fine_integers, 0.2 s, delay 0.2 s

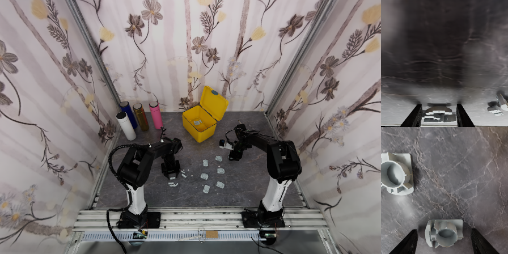R 357 -213 19, 8 20 -98, 93 -37 0, 65. L 219 158 15, -33 -8 -94, 23 -97 0, 41. Camera -131 62 897, 63 -1 -77, -1 -100 1
35660,-21314,1913,-24906,-16909,-2661,6526,21893,15754,1523,30350,3514,-5294,4127

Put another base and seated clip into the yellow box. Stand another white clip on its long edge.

35729,-21385,1903,-24986,-16880,-2662,6284,21896,15753,1522,30345,3519,-5274,3968
